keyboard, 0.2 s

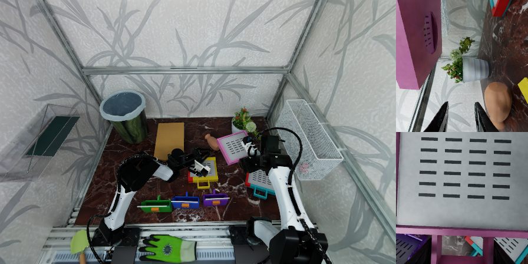R 230 698 394, -20 84 50, 93 1 37, 64. L 56 770 494, 90 0 43, 0 100 0, 31. Camera 893, 0 77 64, 100 0 0

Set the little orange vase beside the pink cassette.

R> d13 f11 s14 e5 x13
